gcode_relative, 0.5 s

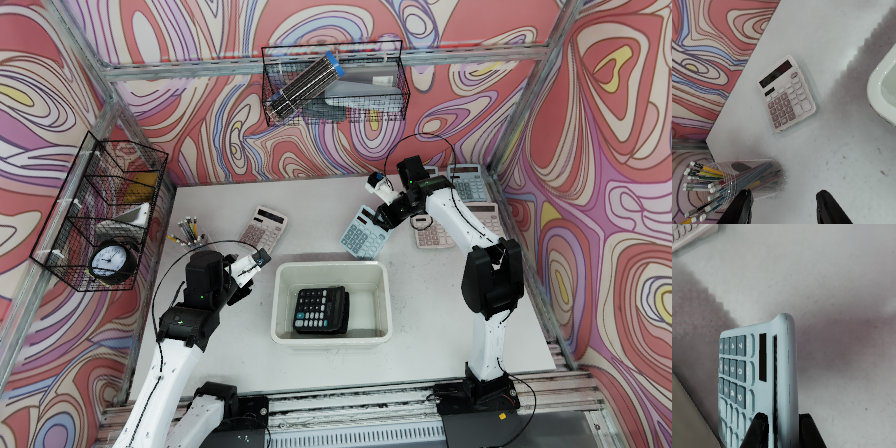R 449 -113 156, 26 50 -82, 67 -71 -22, 14. L 289 245 236, 79 -14 -60, -57 -53 -63, 35. Camera -128 24 997, 56 -2 -83, -6 -100 -2

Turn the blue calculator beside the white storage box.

T1 G91 G1 X-31.1 Y-41.6 Z6.2 A-6.0 B-1.3 C18.9 S0.0
T2 G91 G1 X0.0 Y0.0 Z0.0 A0.0 B0.0 C0.0 S36.0
